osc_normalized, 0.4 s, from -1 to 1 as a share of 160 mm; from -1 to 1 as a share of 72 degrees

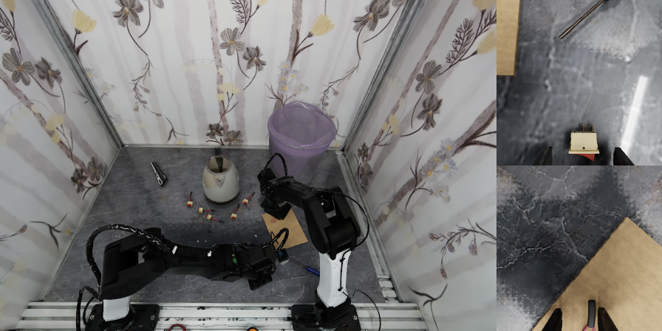R 361 -183 20, 17 -11 -98, -57 -82 0, 27. L 133 -132 24, 17 -50 -85, -95 -32 0, 42. Camera -114 -52 864, 65 -2 -76, 0 -100 2

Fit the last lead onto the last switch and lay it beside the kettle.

[-0.004, -0.005, 0.000, -0.001, 0.002, -0.001, 0.47, 0.007, -0.013, -0.021, -0.002, -0.001, 0.000, 0.12]
